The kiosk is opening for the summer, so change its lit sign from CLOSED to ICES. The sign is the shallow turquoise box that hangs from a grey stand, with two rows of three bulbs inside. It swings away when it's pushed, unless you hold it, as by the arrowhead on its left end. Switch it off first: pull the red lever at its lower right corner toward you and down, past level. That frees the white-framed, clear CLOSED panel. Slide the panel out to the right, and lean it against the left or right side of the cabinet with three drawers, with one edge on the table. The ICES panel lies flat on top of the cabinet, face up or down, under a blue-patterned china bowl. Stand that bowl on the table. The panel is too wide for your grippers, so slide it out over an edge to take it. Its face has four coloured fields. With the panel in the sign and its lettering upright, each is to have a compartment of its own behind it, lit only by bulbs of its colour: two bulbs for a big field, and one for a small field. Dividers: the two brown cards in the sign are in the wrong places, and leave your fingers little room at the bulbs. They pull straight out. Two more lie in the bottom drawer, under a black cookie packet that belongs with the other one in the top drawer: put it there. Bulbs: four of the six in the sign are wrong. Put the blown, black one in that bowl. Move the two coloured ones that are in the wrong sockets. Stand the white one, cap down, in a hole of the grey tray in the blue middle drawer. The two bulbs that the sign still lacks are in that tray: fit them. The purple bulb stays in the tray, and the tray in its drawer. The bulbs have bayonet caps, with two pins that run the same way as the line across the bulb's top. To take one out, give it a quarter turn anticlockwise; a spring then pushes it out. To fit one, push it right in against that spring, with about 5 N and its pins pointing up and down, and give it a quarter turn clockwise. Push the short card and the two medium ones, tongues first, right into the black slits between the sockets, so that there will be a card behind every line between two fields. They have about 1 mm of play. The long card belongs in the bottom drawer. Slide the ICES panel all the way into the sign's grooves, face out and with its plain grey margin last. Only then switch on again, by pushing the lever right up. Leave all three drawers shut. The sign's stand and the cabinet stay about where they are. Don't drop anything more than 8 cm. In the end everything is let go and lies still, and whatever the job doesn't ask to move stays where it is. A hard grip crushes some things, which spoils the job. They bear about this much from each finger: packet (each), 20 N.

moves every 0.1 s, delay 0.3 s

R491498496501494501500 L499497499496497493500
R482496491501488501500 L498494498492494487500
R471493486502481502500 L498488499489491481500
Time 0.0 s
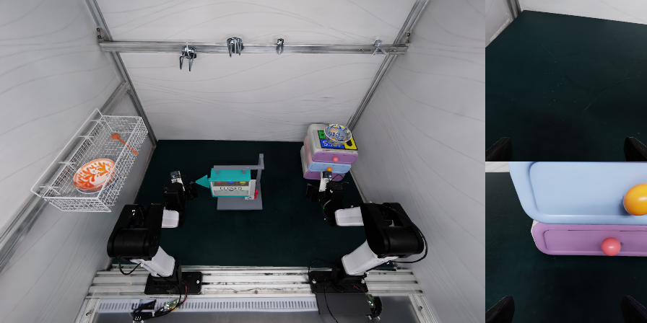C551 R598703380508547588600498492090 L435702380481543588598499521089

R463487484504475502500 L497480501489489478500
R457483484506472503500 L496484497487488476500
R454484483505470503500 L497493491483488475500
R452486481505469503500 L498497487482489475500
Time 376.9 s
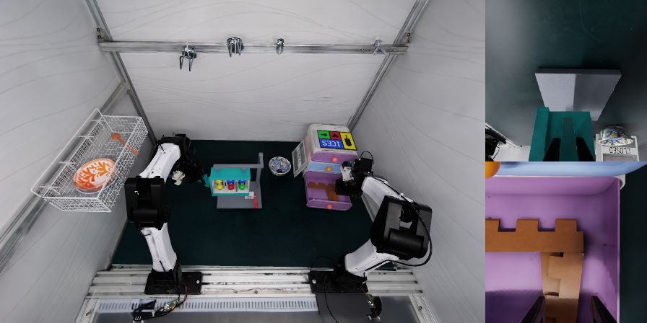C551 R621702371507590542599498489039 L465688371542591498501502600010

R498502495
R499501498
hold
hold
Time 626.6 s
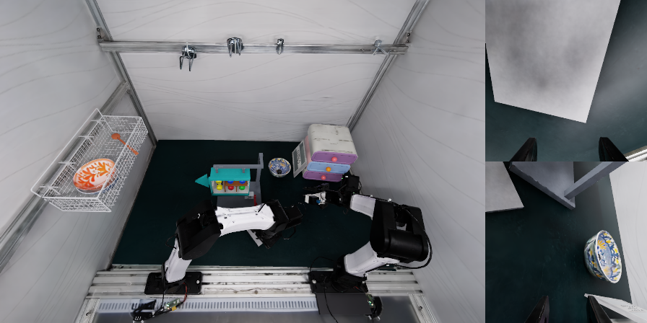C551 R577697366426546549501427569033 L527708318489598515565518426048

L506502505502508504500
L503502505502505504500
L501501505503503503500
L500500505503502503500
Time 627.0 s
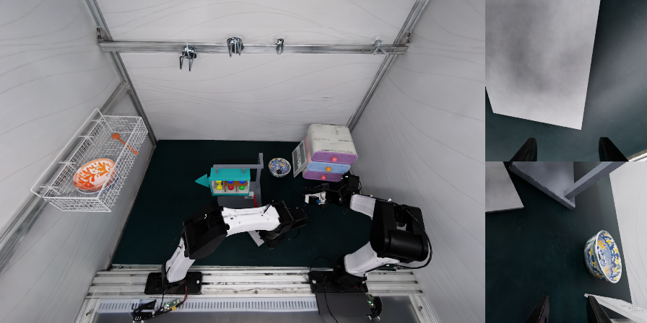C551 R577697366426546549501427569033 L530709318488598515558519421048

L500500504503501502500
L500500504502501502500
L501500504
L501500504
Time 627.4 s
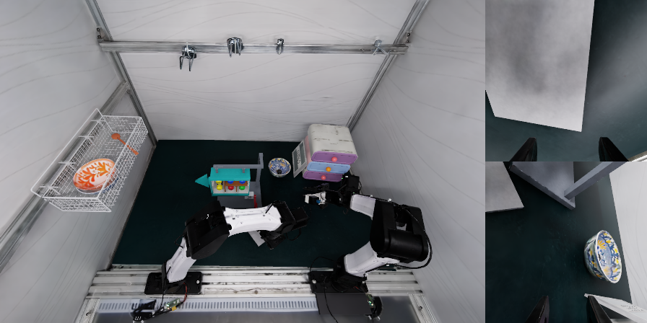C551 R577697366426546549501427569033 L530710319487598516557520420048

L500501503
hold
hold
hold
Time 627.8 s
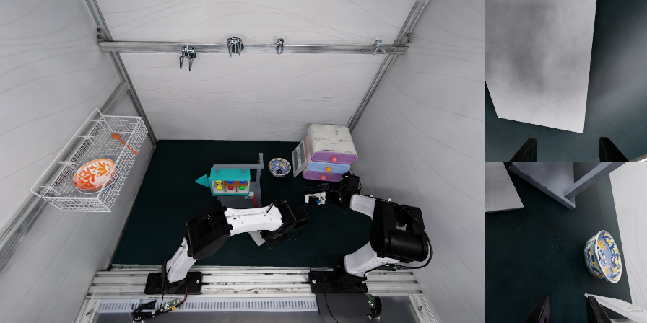C551 R577697366426546549501428569033 L531710319486598517556522420048

hold
L502505501
L503510502
L505515503
L506517504
L508517505
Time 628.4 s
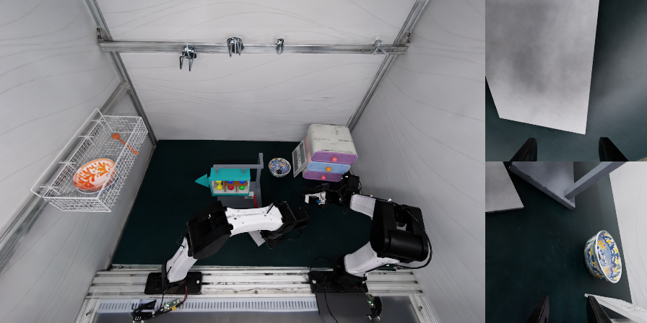C551 R577697366426546549501428569033 L530710320485597518555523420048

L508517505
L505515505
L503513504
L501511503
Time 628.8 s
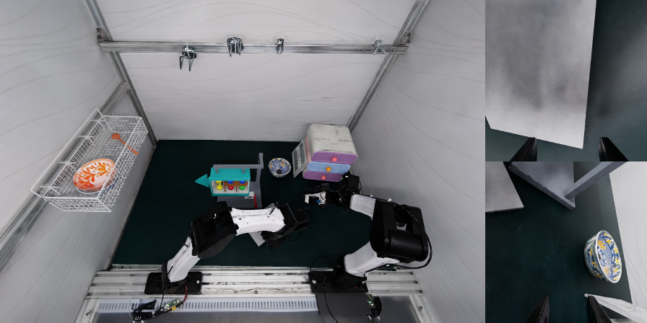C551 R577697366426546549501428569033 L532715320484597517555523420048

L500511502
L499509501
L498508501
L495506504
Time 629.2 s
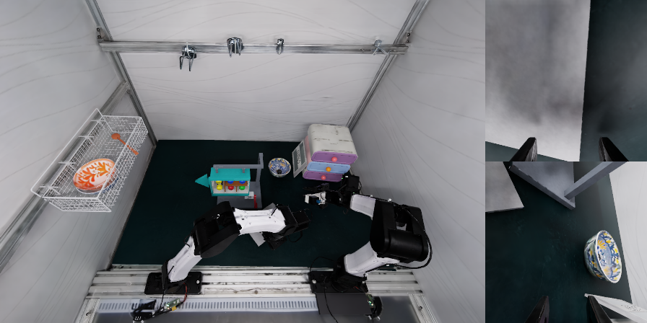C551 R577697366426546549501428569033 L533718320486597518555523419048

L493506507
L491505510
L491503513
L490502513501500499500
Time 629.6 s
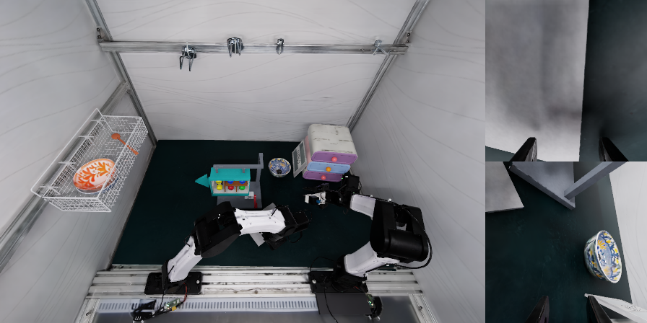C551 R577697366426546549501428569033 L533719320485597518554523419048

L490500512501501498500
L488500510501505498500
L484500509501507499500
L482500508501510499500
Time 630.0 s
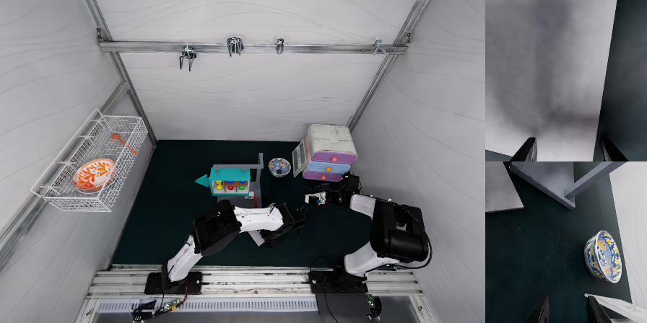C551 R577697366426546549501428569033 L531720323485597517554523419048

L481500507501511500500
L481499506500512500500
L481499506500512500500
L481499506500513500500
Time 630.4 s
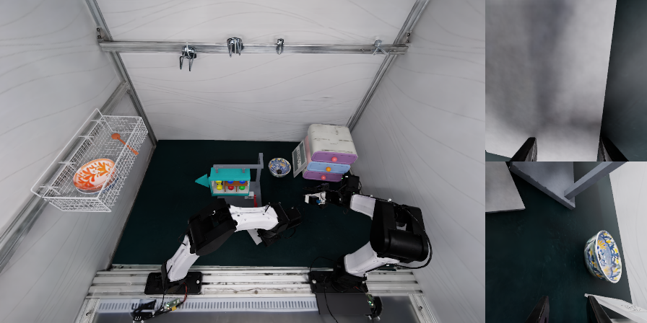C551 R577697366426546549501428569033 L529720324488598519548522415048

L481499506500513500500
L482499506500513500500
L483499506500513500500
L483499507500513500500
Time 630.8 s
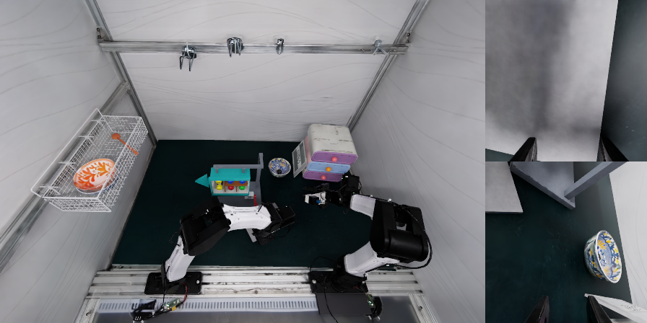C551 R577697366426546549501428569033 L524720325490598520537522410048

L484499507500513499500
L483499507500512499500
L484499507500512499500
L488499505500509499500
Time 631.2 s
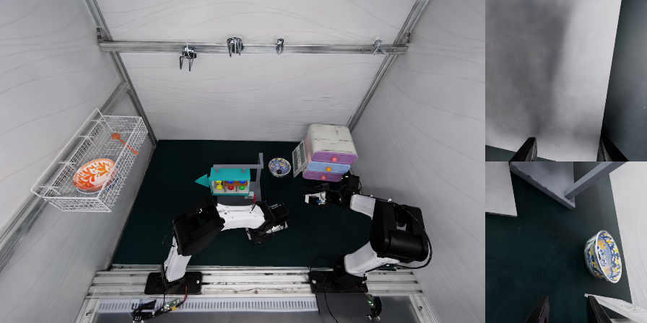C551 R577697366426546549501428569033 L520720327493598521523522405048

L490499505501509499500
L490499505501509499500
L489499505500508498500
L487499506500507499500
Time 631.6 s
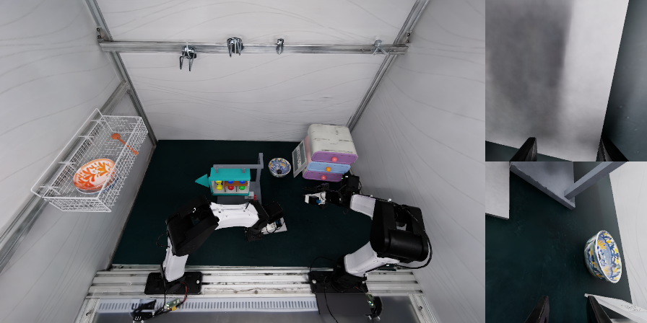C551 R577697366426546549501428569033 L517720328495598521513522403048

L487499506500508499500
L488499506500508498500
L491499504500506498500
L493499502500503498500
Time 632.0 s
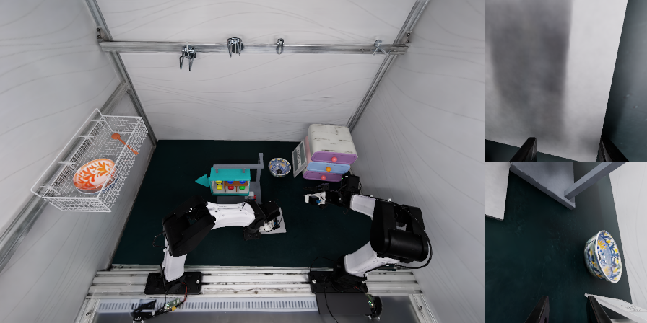C551 R577697366426546549501428569033 L515720330496598522505522403048

L496499501
L496499501
L495499501
L495499500
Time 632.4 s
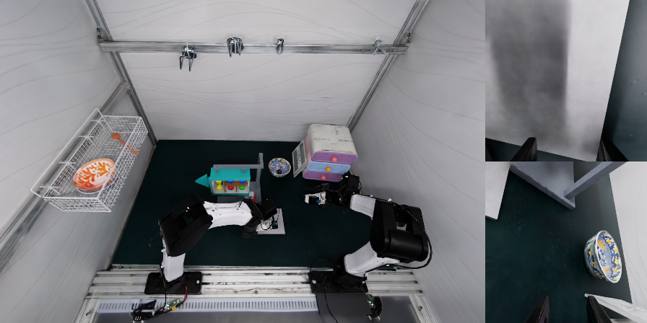C551 R577697366426546549501428569033 L514720331498598522499522402049

L496499501
L497499501
L500498501
hold
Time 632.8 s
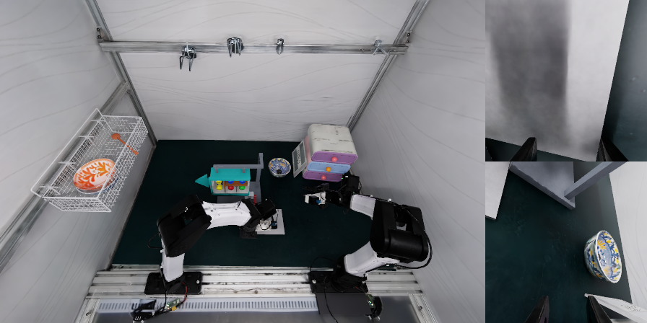C551 R577697366426546549501428569033 L513720330499598522499522402049

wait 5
L501498501
hold
hold
hold
hold
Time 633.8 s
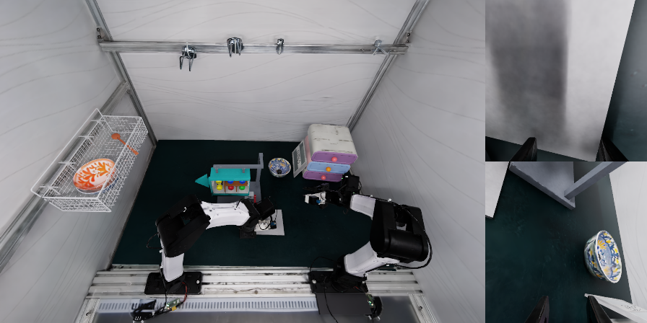C551 R577697366426546549501428569033 L512720330499598521499521402049

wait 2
L505499500
L510499500
L514499500
L518499499
L516502503
L512506505
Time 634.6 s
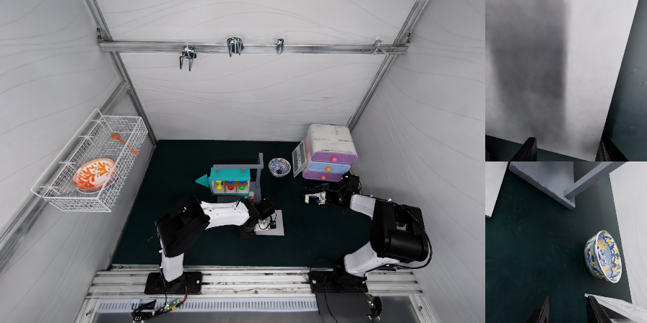C551 R577697366426546549501428569033 L512719330498598521500521402049

L509508506
L510508507
L510506507
L510506507
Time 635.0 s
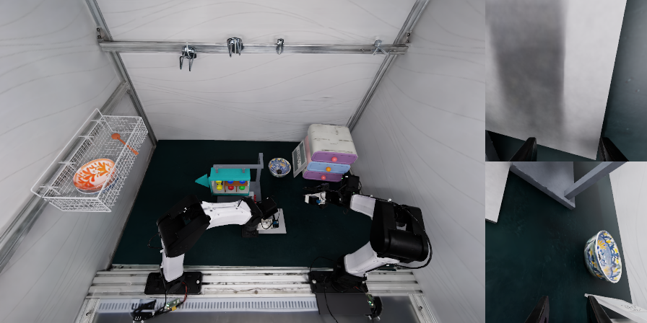C551 R577697366426546549501428569033 L515718331499598521500521402049

L510506507
L510506507
L510505507
L510503507
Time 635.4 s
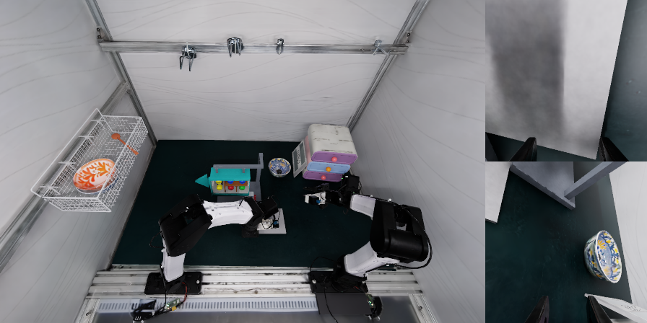C551 R577697366426546549501428569033 L515718331498598521499521402049

L509501507
L509497507501500497500
L508494507
L508492507500500497500
L507491507
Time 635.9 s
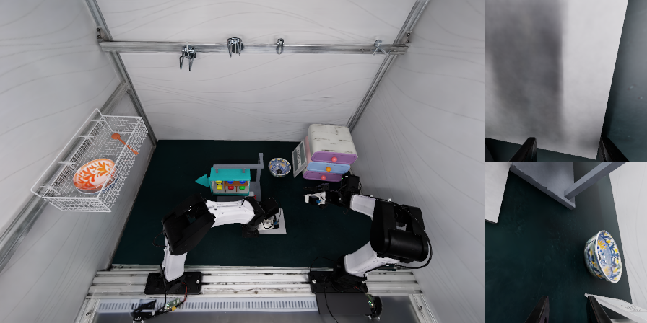C551 R577697366426546549501428569033 L515719331496598519499519402049

L507490507
L507490508500499497500
L507489508500499497500
L507488508500500497500
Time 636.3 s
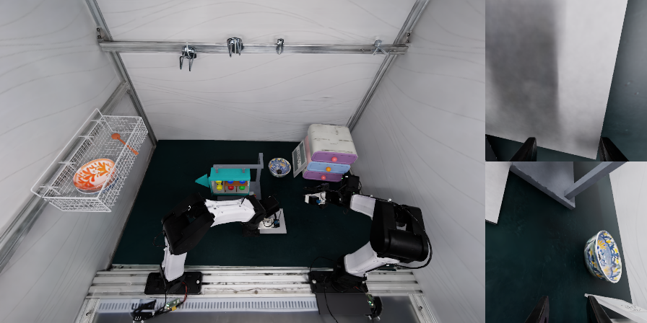C551 R577697366426546549501428569033 L515718331496598517499517402049

L507488508501500497500
L507491508501500497500
L507493508502500497500
L507495507502500497500
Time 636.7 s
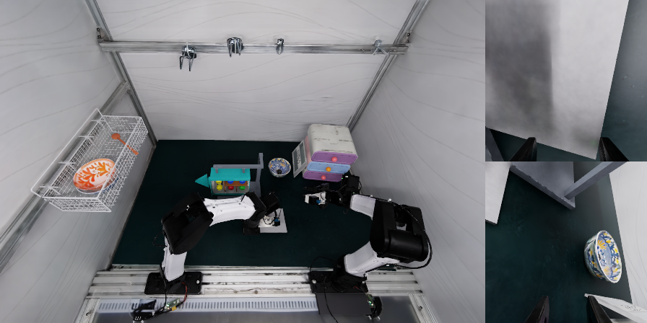C551 R577697366426546549501428569033 L515715331496599515499515401049

L507497507503500497500
L506497507503500497500
L506497507503499497500
L506497507502499497500
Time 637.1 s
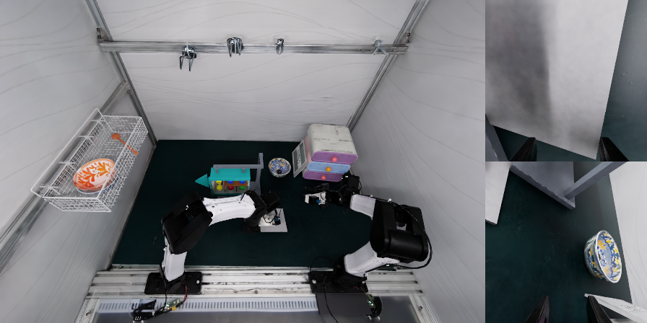C551 R577697366426546549501428569033 L515714331496599514499514401049

L506497507502500497500
L506497507502500497500
L506498506503500497500
L505498506503499497500
L505498506503499498500
L505498506503499498500
L505498506503499498500
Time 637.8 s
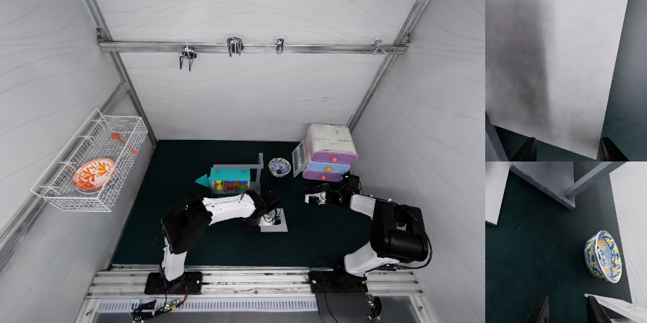C551 R577697366426546549501428569033 L516714331497599514499514401049

L504499505503499498500
L504499505502499498500
L503499505
L502499504
L501499503
L501499503
L500499503
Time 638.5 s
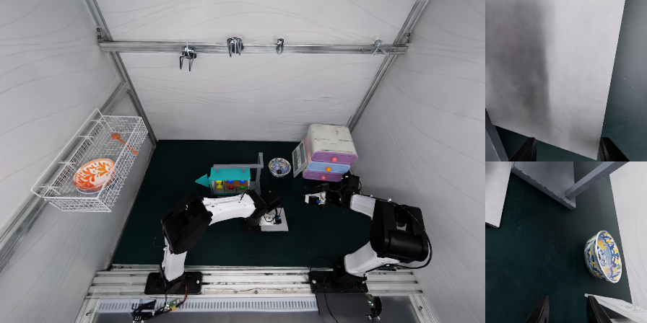C551 R577697366426546549501428569034 L517714332498599514499514401049

L500499502
hold
hold
L498500500
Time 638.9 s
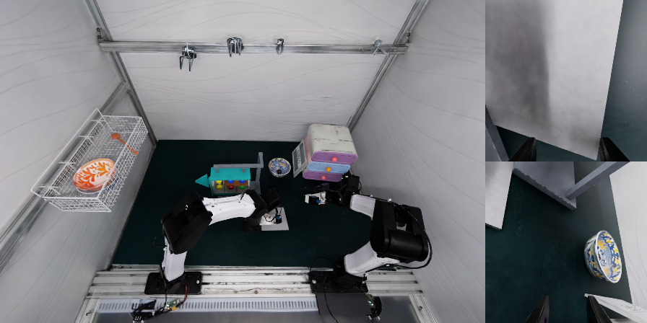C551 R577697366426546549501428569034 L517713332499599515500515401049

L497501500
L497501500
L498501500
L498501500
L498500500
L499499501
L499498501
L499497501
L498497500
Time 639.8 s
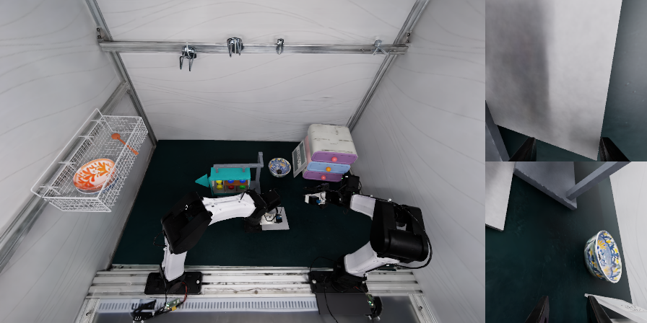C551 R577697366426546549501428569034 L518713333499599515500515401050

L496497500498501502500
L495497499497501503500
L494498499496501503500
L492499498496501504500
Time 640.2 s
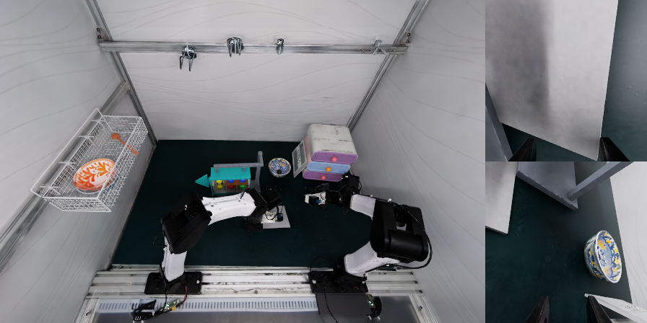C551 R577697366426546549501428569034 L519712334501599517501517401050

L491500496495501504500
R497502496 L490501495495502505500
R495503492 L490501495494502505500
R493505489 L490501496494502505500
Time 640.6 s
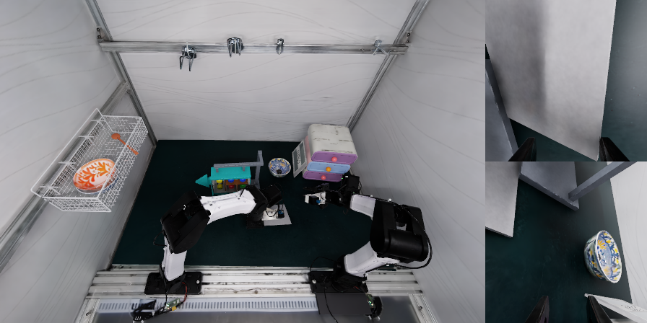C551 R577697366426546549501428569034 L520709336503599517502517401050

R491504489500499500500 L490502496494502505500
R491504491 L490503495493502505500
R491504491 L490504494493503505500
R491505491 L490505494493503506500
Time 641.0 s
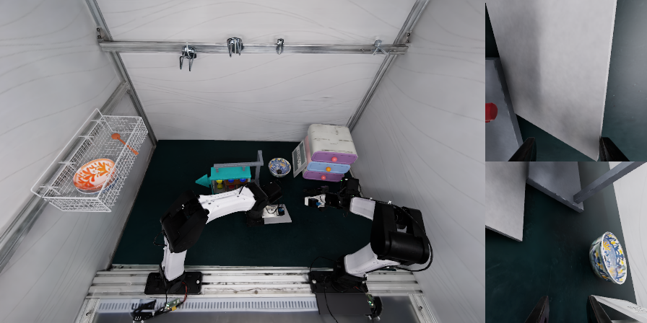C551 R576699362426546549501429570034 L520706337503599516502516401050

R491505491501499499500 L490506494492503506500
R492505492 L490507493492503506500
R493505492 L490509492491503506500
R492505491501500499500 L490511491491503506500
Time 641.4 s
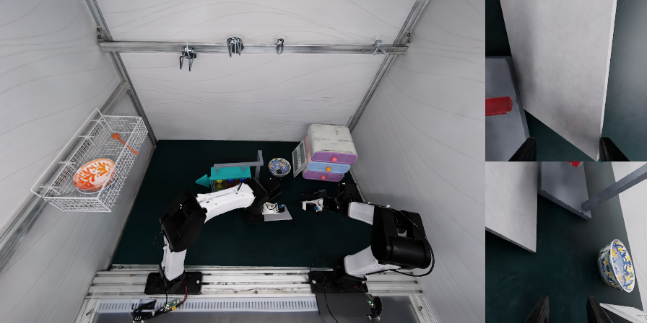C551 R573701358425546547501429571034 L520703339504599516503516401050

R492505492 L490512490490503507500
R492505492501500498500 L490513489489503507500
R492505492 L490514488488503507500
R493505492500500498500 L490516487488503507500
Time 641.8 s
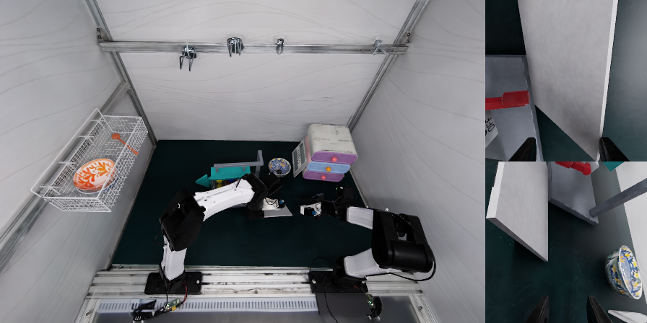C551 R570702354424546546500430571034 L521700341505599517503516401050

R493505492 L490517485488504507500
R493505492 L490518484487504507500
R493505492 L491519482487504507500
R495504495 L491521481486504507500
